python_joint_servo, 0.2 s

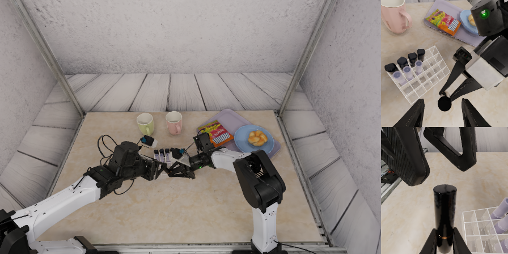R joints 28 113 67 -11 -64 -49, 301 23 105, -20 91 -37, 98 18 -8, 19. L joints -35 74 49 -13 10 -15, 298 64 179, 54 -59 -60, -53 -79 30, 46. Camera -129 -57 884, 66 0 -75, 0 -100 0
right.servo_j([0.487, 1.973, 1.174, -0.191, -1.116, -0.858])
right.gripper.move(0.019)
left.servo_j([-0.607, 1.285, 0.859, -0.227, 0.180, -0.260])
left.gripper.move(0.046)

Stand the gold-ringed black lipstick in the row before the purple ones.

right.servo_j([0.485, 1.970, 1.174, -0.191, -1.116, -0.856])
right.gripper.move(0.006)
left.servo_j([-0.607, 1.282, 0.859, -0.224, 0.175, -0.261])
